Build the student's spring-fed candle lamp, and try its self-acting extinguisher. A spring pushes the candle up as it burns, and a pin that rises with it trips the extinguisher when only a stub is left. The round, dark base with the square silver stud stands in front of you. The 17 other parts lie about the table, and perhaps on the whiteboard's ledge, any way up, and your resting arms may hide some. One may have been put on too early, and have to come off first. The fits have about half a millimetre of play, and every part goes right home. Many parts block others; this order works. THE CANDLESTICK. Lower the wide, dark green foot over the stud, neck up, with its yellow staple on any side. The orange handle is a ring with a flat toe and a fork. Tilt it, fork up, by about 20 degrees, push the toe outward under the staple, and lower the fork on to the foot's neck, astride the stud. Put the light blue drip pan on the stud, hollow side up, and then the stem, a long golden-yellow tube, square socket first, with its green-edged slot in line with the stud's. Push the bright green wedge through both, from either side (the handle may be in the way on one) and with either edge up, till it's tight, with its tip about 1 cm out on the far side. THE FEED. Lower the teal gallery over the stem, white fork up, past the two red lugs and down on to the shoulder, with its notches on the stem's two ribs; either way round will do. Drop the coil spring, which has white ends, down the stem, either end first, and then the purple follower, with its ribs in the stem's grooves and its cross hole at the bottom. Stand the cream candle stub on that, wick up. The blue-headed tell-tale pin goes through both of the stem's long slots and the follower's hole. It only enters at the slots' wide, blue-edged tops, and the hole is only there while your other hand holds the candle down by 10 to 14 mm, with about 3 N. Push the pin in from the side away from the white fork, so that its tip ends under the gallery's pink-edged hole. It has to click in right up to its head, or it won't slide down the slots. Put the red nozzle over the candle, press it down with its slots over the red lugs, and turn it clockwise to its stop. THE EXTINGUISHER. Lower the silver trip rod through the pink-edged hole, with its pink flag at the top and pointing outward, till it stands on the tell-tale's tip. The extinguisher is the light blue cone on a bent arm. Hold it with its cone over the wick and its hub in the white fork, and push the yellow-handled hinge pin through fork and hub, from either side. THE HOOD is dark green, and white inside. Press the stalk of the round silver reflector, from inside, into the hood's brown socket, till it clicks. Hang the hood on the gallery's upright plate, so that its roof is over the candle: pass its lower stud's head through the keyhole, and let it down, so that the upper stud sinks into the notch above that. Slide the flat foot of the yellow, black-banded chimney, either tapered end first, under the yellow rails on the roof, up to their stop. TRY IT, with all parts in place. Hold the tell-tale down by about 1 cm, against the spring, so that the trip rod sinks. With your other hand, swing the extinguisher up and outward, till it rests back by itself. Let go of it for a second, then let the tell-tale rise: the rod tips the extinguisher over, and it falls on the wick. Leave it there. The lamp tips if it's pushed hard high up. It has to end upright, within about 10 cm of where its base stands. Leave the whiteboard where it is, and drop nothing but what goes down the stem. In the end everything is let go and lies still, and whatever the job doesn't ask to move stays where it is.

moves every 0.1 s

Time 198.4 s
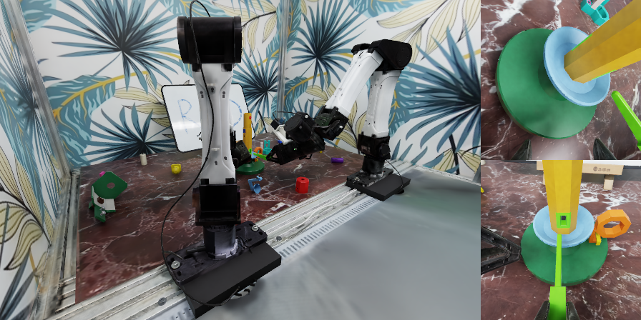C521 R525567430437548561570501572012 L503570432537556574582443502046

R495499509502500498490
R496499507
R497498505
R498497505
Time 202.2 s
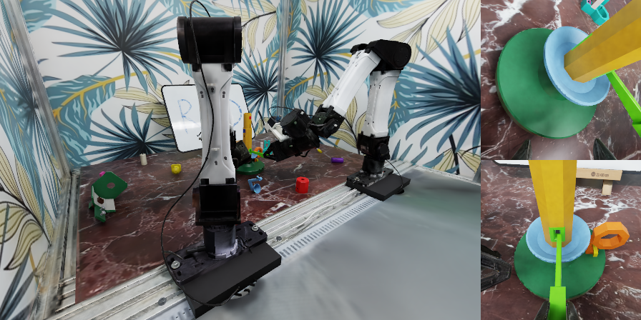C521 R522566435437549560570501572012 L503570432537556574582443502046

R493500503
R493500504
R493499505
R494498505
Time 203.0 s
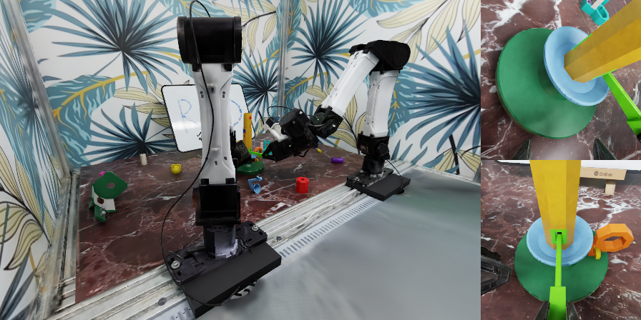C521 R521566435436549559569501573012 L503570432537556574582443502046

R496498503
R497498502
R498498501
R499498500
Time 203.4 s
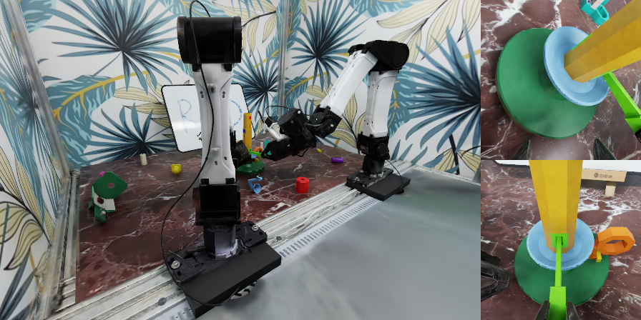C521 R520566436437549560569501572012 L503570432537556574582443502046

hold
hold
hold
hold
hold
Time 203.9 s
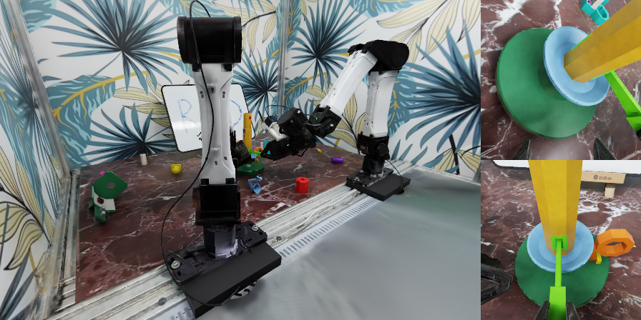C521 R520566436437548560570501572012 L503570432537556574582443502046

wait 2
R500501502499501499508
R499501503498501498500
R497501504497501498500
R496501504496501498500
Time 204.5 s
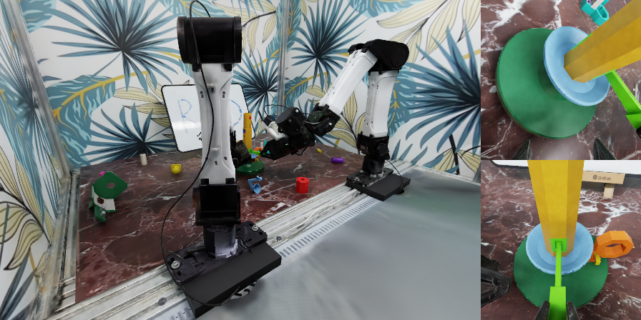C521 R520565437438550561570500572012 L503570432537556574582443502046

R494500504495501499500
R493499504495502499500
R495499503495501500500
R495499503496501501500
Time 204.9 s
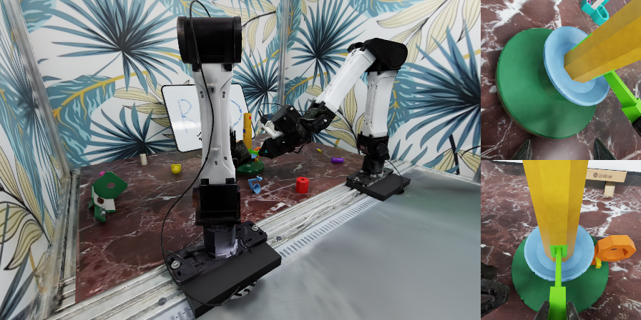C521 R518565438440553560570500571012 L503570432537556574582443502046

R494499504497501502500
R493499505497501502500
R492499507498501502500
R491499507
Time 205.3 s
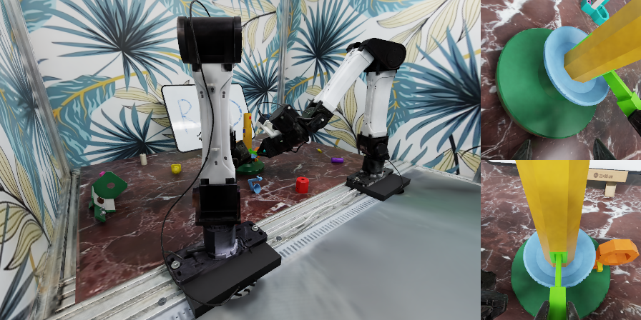C521 R517565439440554560571501570012 L503570432537556574582443502046

R491499508
R491499508
R491498508
R492498508
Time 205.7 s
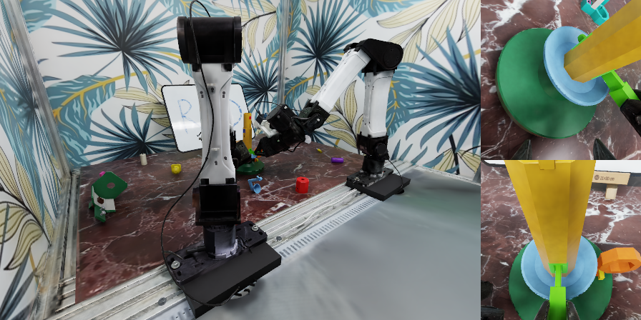C521 R515565441440554560571501570012 L503570432537556574582443502046

R493498506
R494494505499501504500
R495491505500502505500
R495491504500502506500
R495491505500502505500
R494491506500502505500
R494491506500502505500
R494491506500502506500
R494491506500502506500
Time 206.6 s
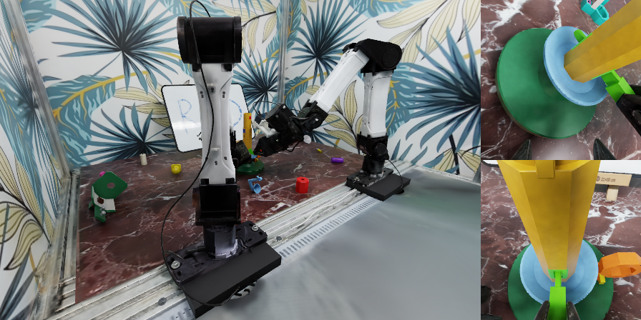C521 R514566442440554559571501571012 L503570432537556574582443502046

R494491506500502506500
R495491505500502505500
R495491504500502505500
R496492504500502505500
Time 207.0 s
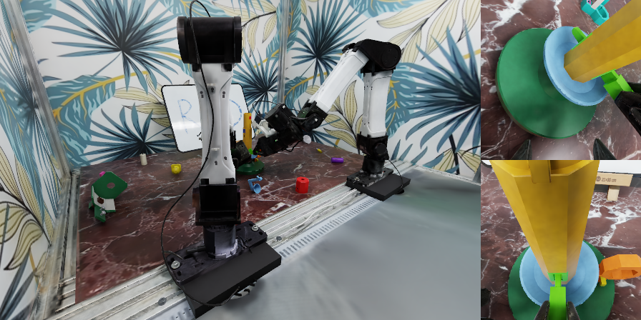C521 R514566443440554559571502571012 L503570432537556574582443502046

R496492503501502504500
R496492503501502504500
R497492503501502504500
R499496502500501502514
R501500500500500500512
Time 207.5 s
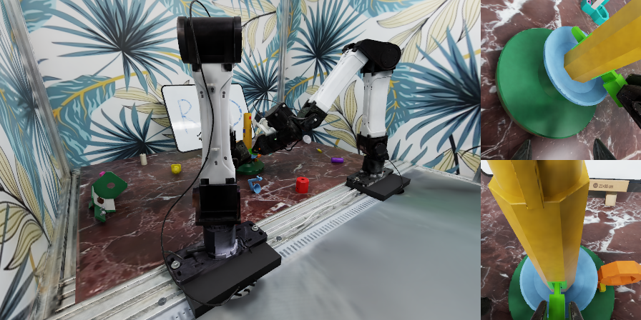C521 R512563445439550562573505568020 L503570432537556574582443502046

R505503495499499497507
R513513485498495491500
R524513479497495487500
R533510474497494485500
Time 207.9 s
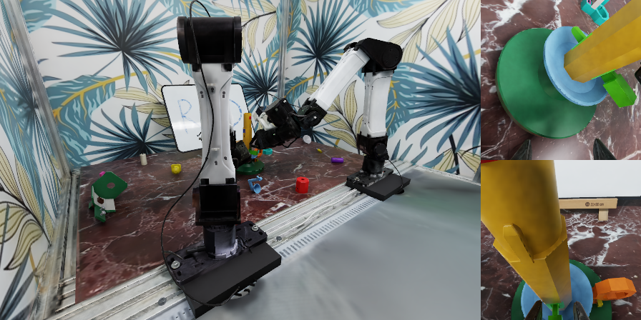C521 R512558446439545565575508566023 L503570432537556574582443502046

R548503471497495481500
R562501472498495477500
R572498478498496476500
R577496484497497475500
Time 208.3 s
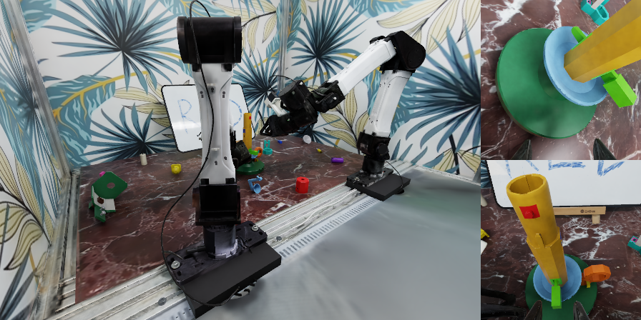C521 R522544439438546563574510566023 L503570432537556574582443502046

R570505501492503474500
R560513514488508473500
R545528532482517472500
R539541544475524470500
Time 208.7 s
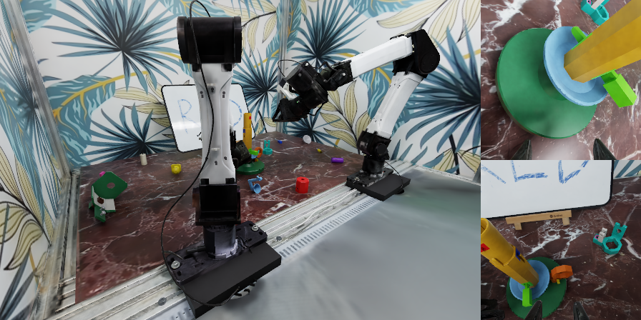C521 R533536450452554569585511551023 L503570432537556574582443502046

R535550550470528472500
R534555549466529475500
R527557543467526481500
R518557538469522487500
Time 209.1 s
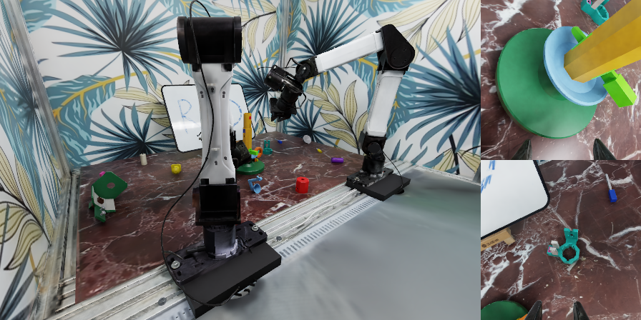C521 R536542477484571569599511512023 L503570432537556574582443502046

R502564527474514490500
R490569520478507491500
R485572507480501490500
R484571499482498490500
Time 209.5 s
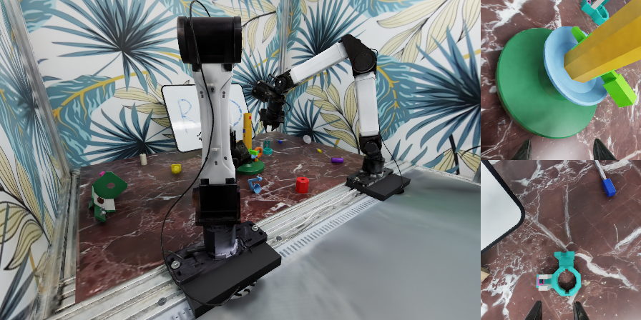C521 R532557493496577563600509496023 L503570432537556574582443502046

R491560488483496490500
R498550483484495490500
R505537477485495491500
R509529475486495491500
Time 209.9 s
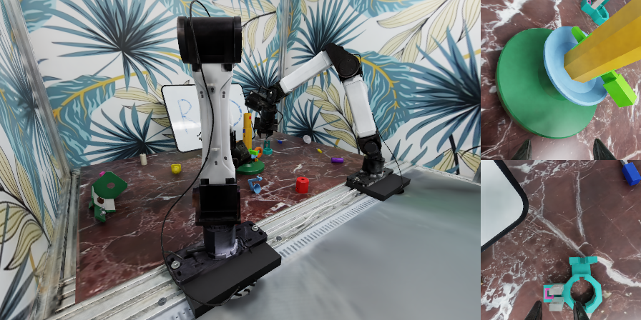C521 R527566496496579562600508496023 L503570432537556574582443502046

R511526473486495491500
R512526472485495491500
R512527472485495490500
R513527471485495490500
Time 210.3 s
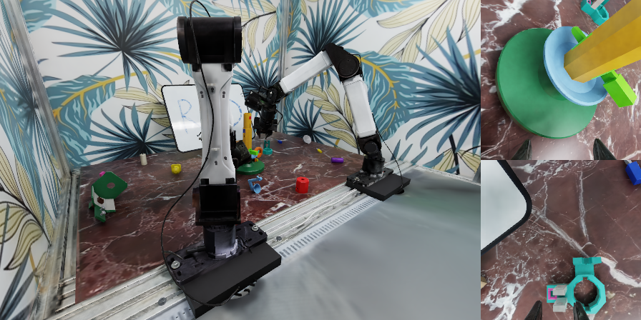C521 R526566496495579561600509496023 L503570432537556574582443502046

R514526473486495489500
R516522477488497490500
R515517481490497491500
R513512485493498492500
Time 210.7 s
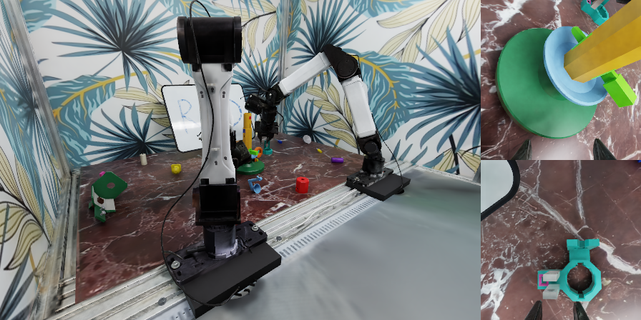C521 R528570492497584554600505498023 L503570432537556574582443502046

R511508489495499494500
R508505493498499495500
R505503497499500497500
R502500500
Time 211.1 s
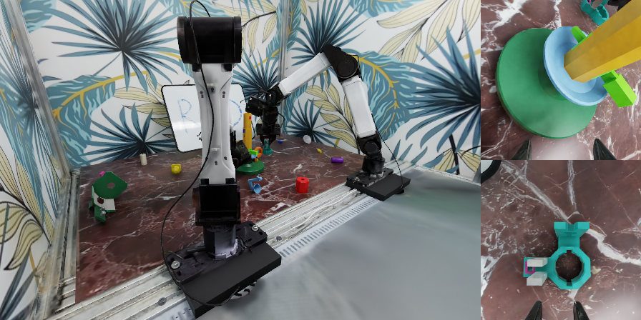C521 R530572489501586550600500499023 L503570432537556574582443502046

R500499502
R499498502
R499498503
R499498503
R499498503
R499498503
R499498503
R499498503
R499498502
R499498502
R499498502
R499498502501500501540
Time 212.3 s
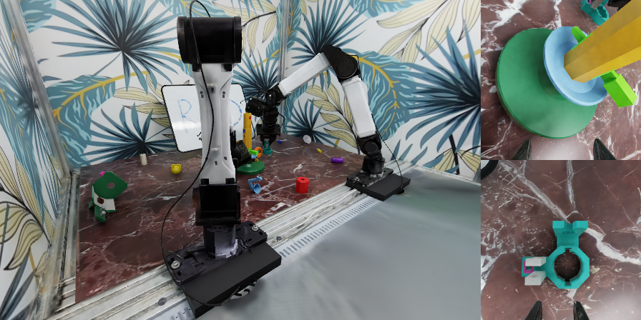C521 R530572489501586550600500499033 L503570432537556574582443502046

R499498502501500501540
R499498501501500500540
R500499500501500500527
R500499500500500500518
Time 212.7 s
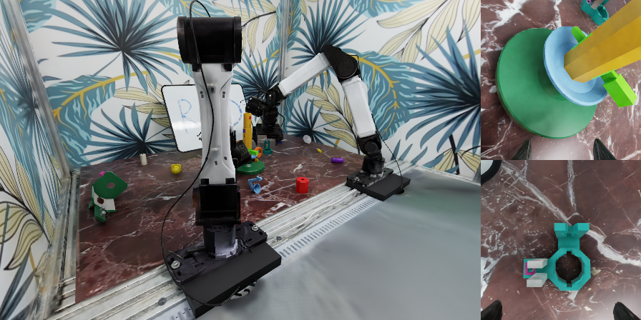C521 R530572490501586551600500499087 L503570432537556574582443502046

R500499500500500500505
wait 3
R500501501
R500503503
R499507505
R497511507
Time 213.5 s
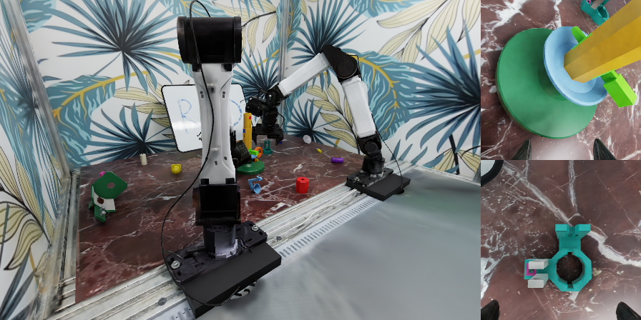C521 R530572490500586551600500499089 L503570432537556574582443502046

R497515509500499501500
R497516510
R497516510
R498517508
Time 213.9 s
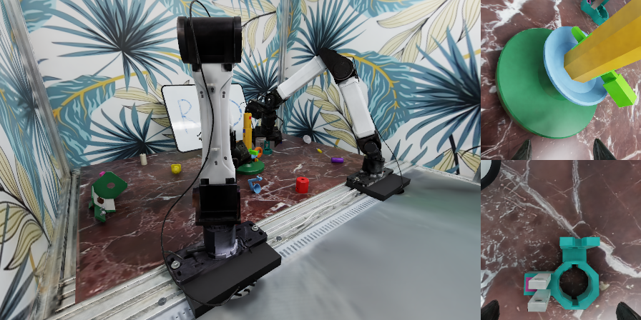C521 R529576493500585552600501499089 L503570432537556574582443502046

R499516504
R500515503
R500514502
R501515502
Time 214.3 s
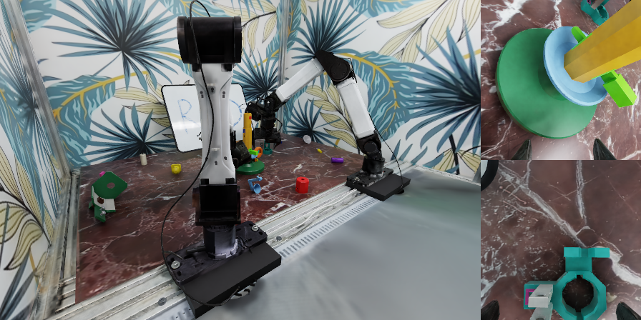C521 R528578495499585553600501499089 L503570432537556574582443502046

R502515501
R503515500
R504516499497499499500
R504514498497499498500
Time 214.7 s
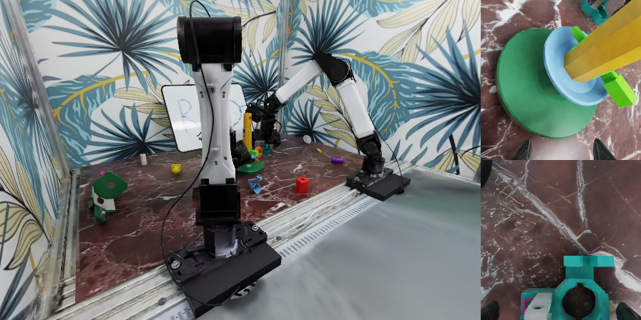C521 R529580496499585553600501499089 L503570432537556574582443502046

R503513497497499498500
R503511496497499499500
R502509497
R502508497
R502508497
R502508496
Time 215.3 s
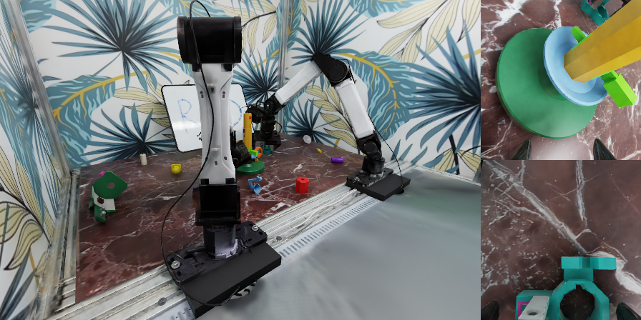C521 R529581496500585553600500500089 L503570432537556574582443502046

R502507497
R501504498
hold
hold
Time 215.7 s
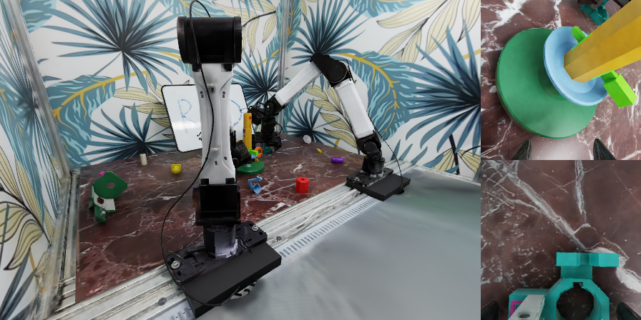C521 R529583496500586551600500500089 L503570432537556574582443502046

hold
hold
R500500500500500500460
R500500500500500500460
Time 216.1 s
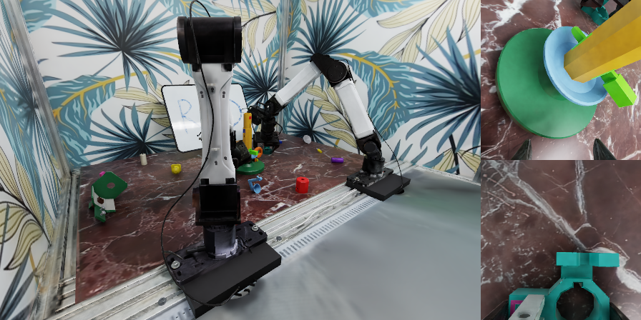C521 R529583496500586551600500500071 L503570432537556574582443502046

R500500500500500500460
R500500500500500500460
R500500500500500500460
R500500500500500500460
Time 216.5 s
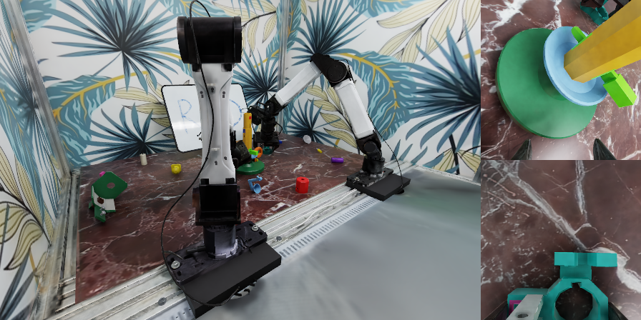C521 R529583496500586551600500500070 L503570432537556574582443502046

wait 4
R500496499 L499497500503503503500
R501493499 L499494501507507506500
R502484498499500499490 L497485502517515514500
R502475496499500498490 L495477503526521521500
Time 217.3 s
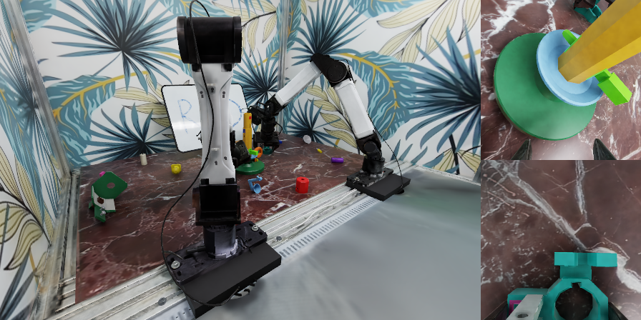C521 R530583495501586550600499500070 L502569433539554575586449492046

R498459493497500498490 L493467504537528531500
R494444491497499500490 L494462503545533539500
R485426489498499504490 L494459506549533545500
R481415484498498506490 L495458508552532548500
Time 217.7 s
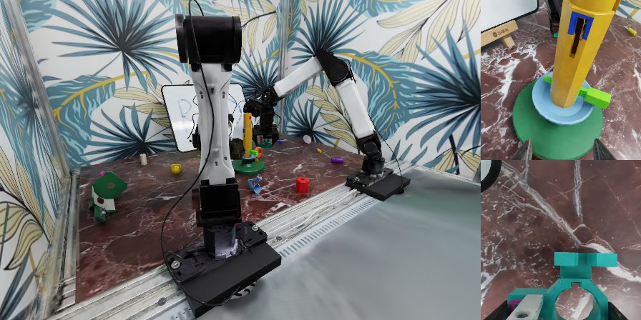C521 R528572494502589546600497502070 L499559435544538581589490456046

R480408477497497508490 L496461512551530549500
R483407472496497509490 L495466515550527549500
R492408467496497509490 L493469517550524550500
R499409463496498509490 L491470517550522550500
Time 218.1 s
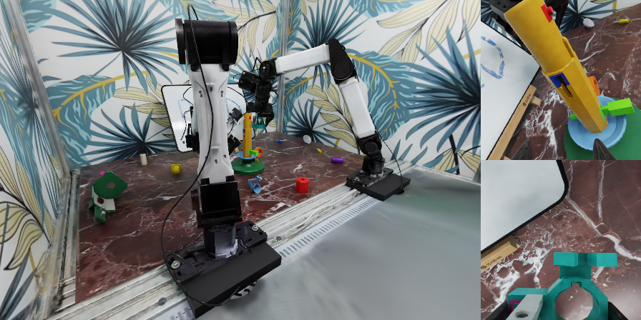C521 R519547488491590544600506506070 L495550439551521583566552446046

R508410459495498509490 L490472514550519550500
R513409457495498509490 L490476511550517550500
R515412457497495511490 L490482508549515549500
R515414457499493512490 L489486506547513548500
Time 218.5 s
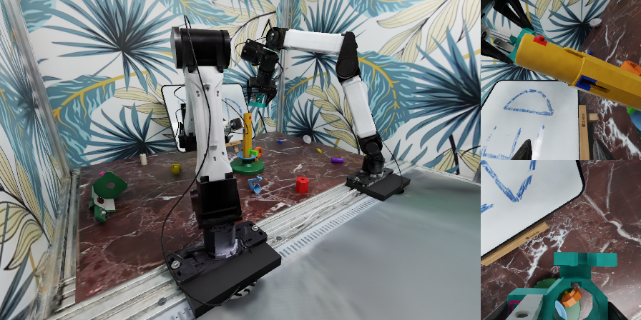C521 R518523478480589540598517511070 L490544444557508582523594475046

R505431456503485510490 L489491504541510542500
R493445456507478507490 L489495502535508536500
R479474452511468500490 L492501501525506526500
R467493449515461495490 L493505501516504518500
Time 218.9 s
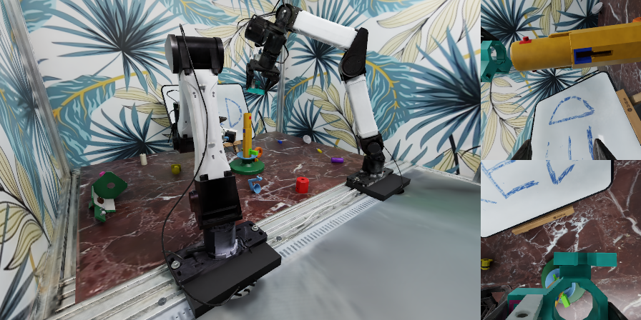C521 R513512464468587537592518535070 L486541446561501579489599507046

R466508451516461493490 L496506500509503510500
R468514455517463493490 L498507499504502505500
R477511470514473497490 L498508499
R483505480512481500490 L498509500
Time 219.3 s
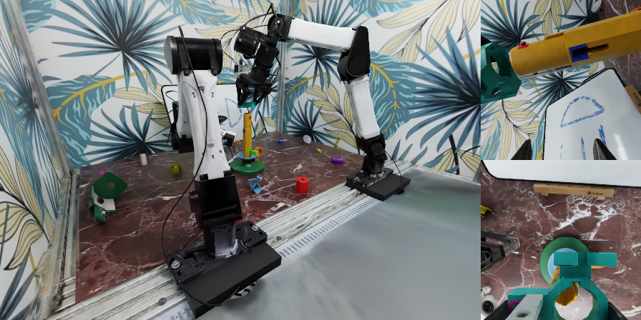C521 R506523448468589532574503567070 L486540446563499578482597515046

R489498493509490504490 L497510500
R493493500507496506490 L497510500
R497490502505498507490 L497509500
R500487502504499508490 L499505500
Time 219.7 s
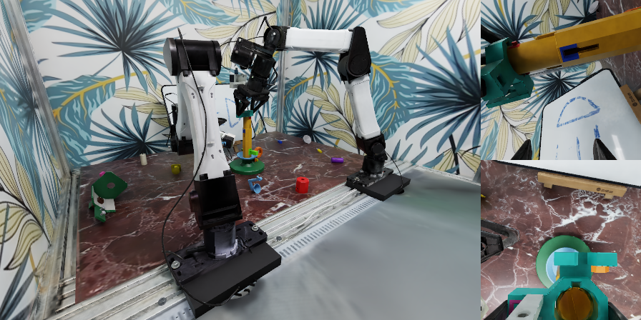C521 R504530446469589533569497572070 L485542446563500578483598514046

R501483502504500508490 L500502500
R501480501504500508490
R500480501503500507490
R500479501503500507490
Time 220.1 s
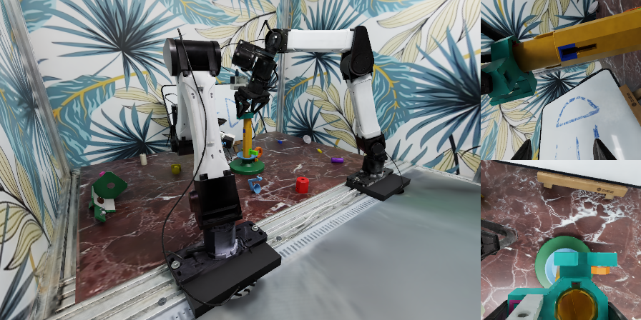C521 R505531446468589533569498572070 L485543446563500578483598514046

R500478501503500506490
R501478501503500506490
R501478501503500506490
R501478501503500506490
R500479501503500506490
R500483501502500505490
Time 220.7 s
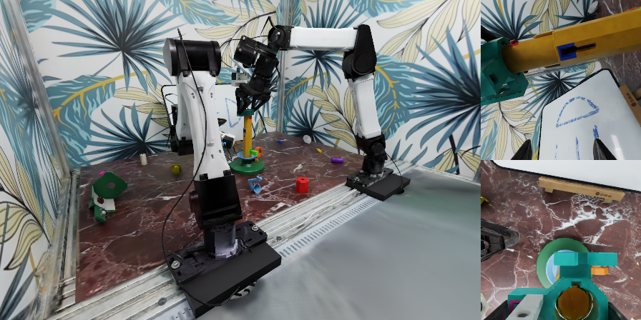C521 R505528447465587535569499572070 L485543446563500578483598514046

R499490501502501503490
R498496501
R497499500
R497500500
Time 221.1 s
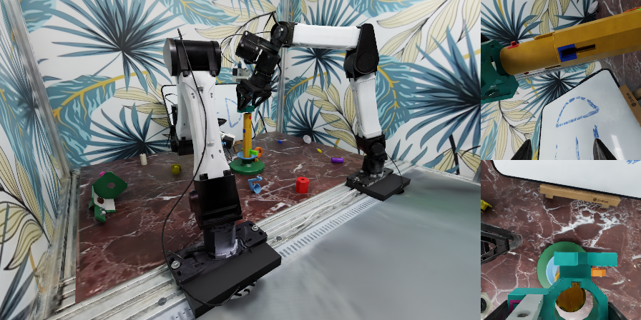C521 R505525447463586536569499572070 L485543446563500578483598514046

R498502500
R499503500
R499505500
R499505500
R499504500
R499504500
R499504500
R499504500
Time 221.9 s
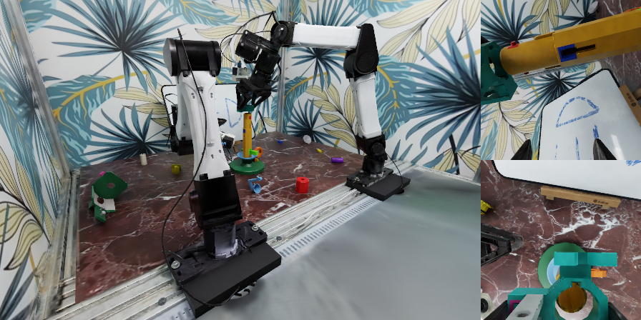C521 R505525447463586536569499572070 L485543446563500578483598514046

R500503500
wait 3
R500502499
R499504498499500499490
R499504498
